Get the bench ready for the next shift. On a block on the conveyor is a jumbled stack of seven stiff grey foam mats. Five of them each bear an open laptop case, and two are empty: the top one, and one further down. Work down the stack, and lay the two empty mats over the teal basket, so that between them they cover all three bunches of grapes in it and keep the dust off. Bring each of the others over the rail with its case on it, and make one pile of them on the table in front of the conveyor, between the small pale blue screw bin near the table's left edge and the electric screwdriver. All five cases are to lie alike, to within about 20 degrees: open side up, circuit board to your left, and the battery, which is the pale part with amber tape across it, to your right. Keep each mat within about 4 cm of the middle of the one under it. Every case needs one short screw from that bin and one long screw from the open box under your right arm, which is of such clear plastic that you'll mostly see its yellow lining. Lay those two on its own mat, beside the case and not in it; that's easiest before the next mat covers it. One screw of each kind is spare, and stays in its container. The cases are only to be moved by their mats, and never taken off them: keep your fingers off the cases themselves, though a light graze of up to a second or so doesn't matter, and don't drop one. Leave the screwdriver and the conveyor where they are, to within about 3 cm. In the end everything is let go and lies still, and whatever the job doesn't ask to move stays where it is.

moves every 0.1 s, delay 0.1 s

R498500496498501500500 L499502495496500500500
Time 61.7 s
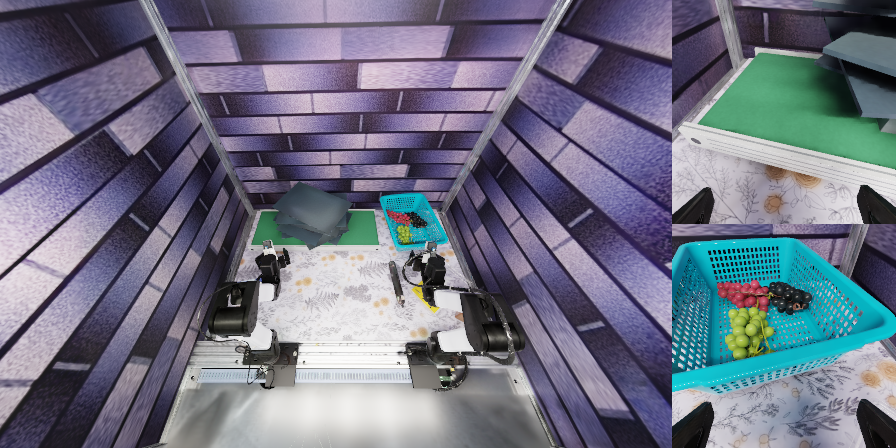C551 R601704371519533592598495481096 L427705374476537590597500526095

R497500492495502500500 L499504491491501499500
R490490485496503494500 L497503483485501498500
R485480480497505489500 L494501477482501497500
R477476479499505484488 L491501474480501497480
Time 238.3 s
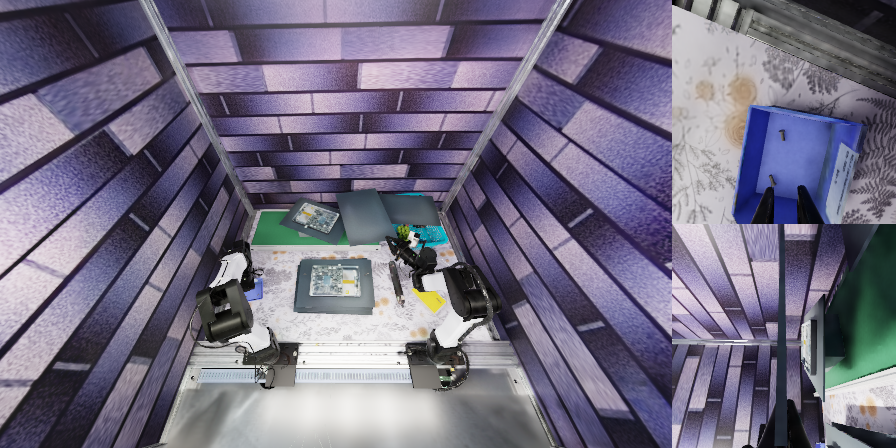C551 R558686379439499579501600502004 L403711329473596489462499592017

R543510488498509501497
R543511487498509501497
R542511486497509501497
R541512486497509501497
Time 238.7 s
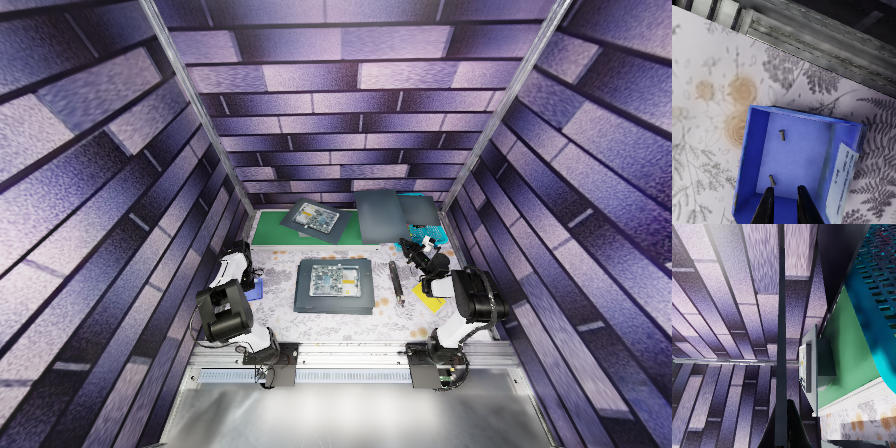C551 R575687377452498588501600503004 L403711329473596489462499592017

R540514485496509501497
R540516484495509501497
R536517484495508501497
R535518483494508500497
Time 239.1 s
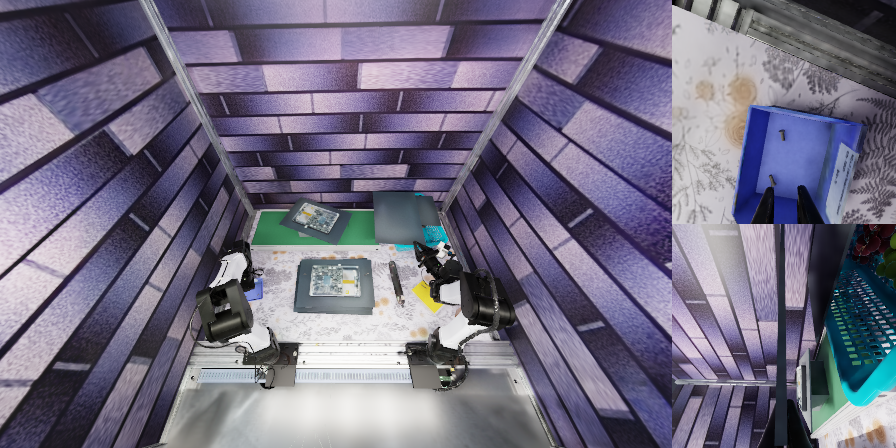C551 R588688374462499593501600502004 L403711329473596489462499592017

R532520483494507500497
R522519486494505500497
R516521488494504500497
R513523489493503500497
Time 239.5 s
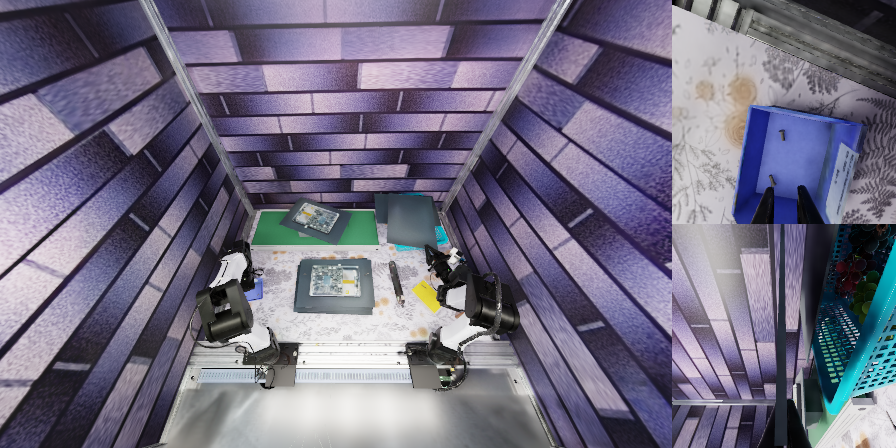C551 R600690371473501596502600500004 L403711329473596489462499592017

R510521490494502500497
R508522492494501501497
R504523493493500502497
R503524493493500502497
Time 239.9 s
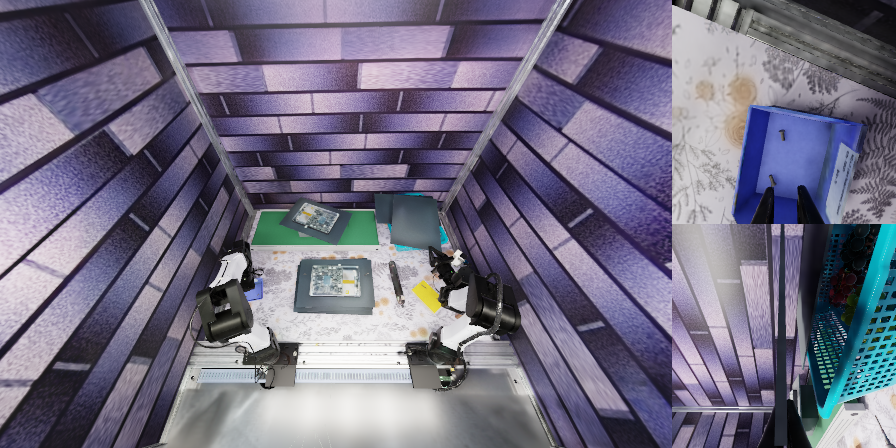C551 R604692369476502597503600499004 L403711329473596489462499592017

R502523493493500502497
R500524493492500502497
R499523493492500503497
R499526494490500502514
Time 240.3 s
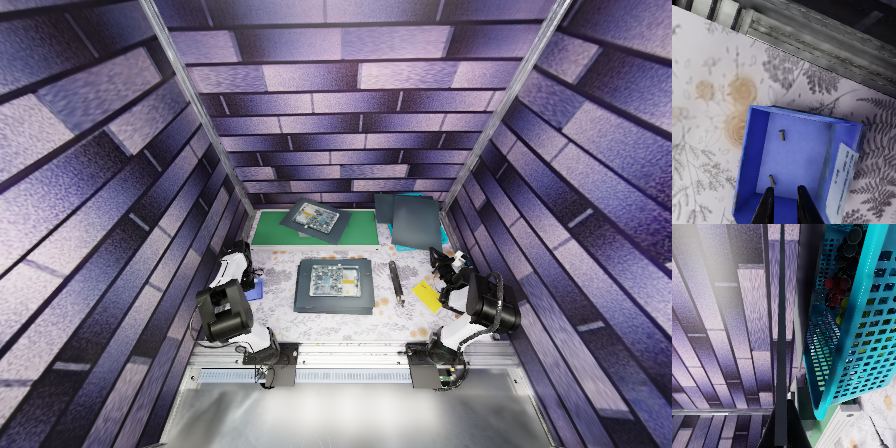C551 R605692369477503597503600498004 L403711329473596489462499592017

R499529494488500502508
R499531495487500502505
R499530496486500501513
R499528497485500500515
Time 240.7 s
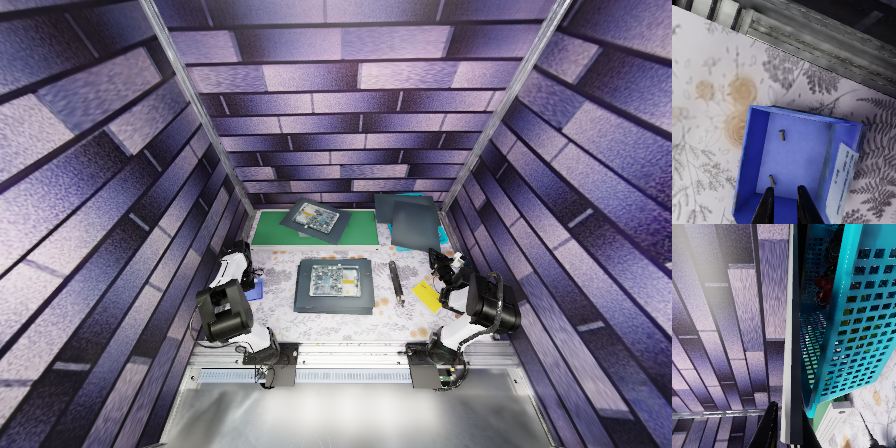C551 R605696369477507597504600493015 L403711329473596489462499592017

R498526498485499499508
R500523498488500499500
R500523497489500501500
R499523496491500502500
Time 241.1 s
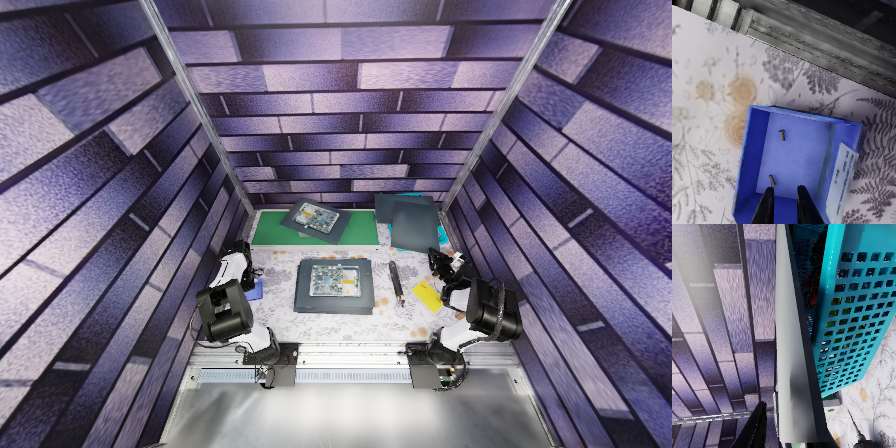C551 R605698369477515596507599486026 L403711329473596489462499592017

R499519496492500502500
R499516497494500502500
R499515497494500502500
R499513497495500502500
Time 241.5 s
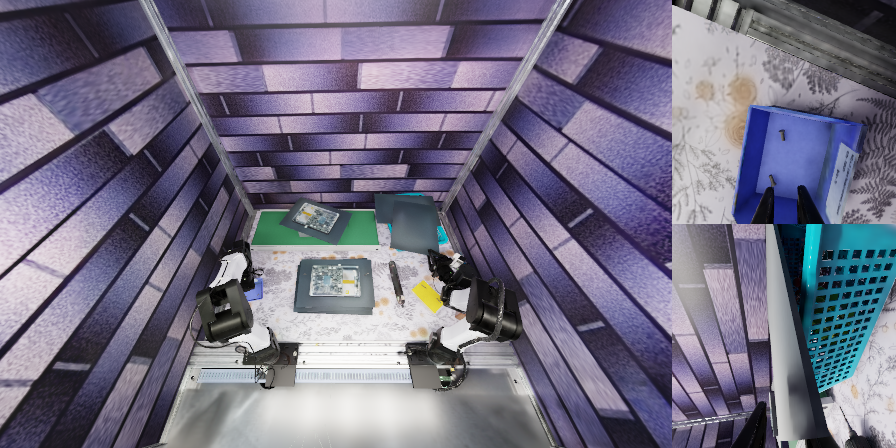C551 R605700368477517596506598484026 L403711329473596489462499592017

R500511498496500501500
R500509498497500501500
R500507499
R499504499
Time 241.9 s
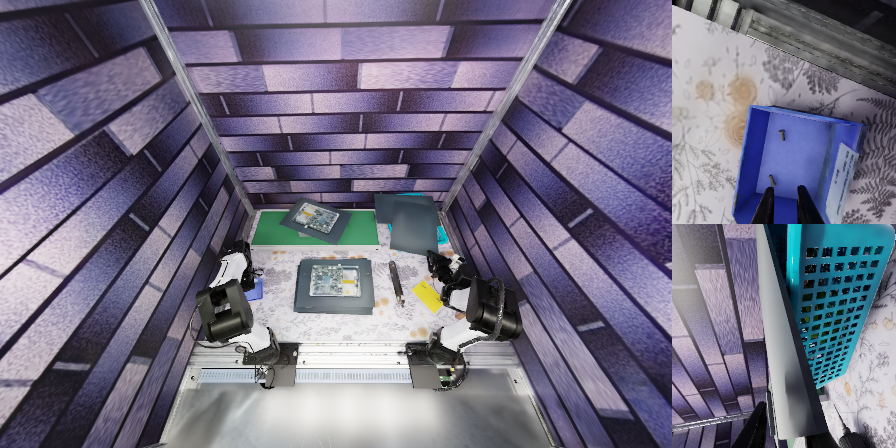C551 R605702368477520595505598481026 L403711329473596489462499592017

R499502499
hold
hold
R499501494 L503495499
R499501489499499501500 L506490499500501499500
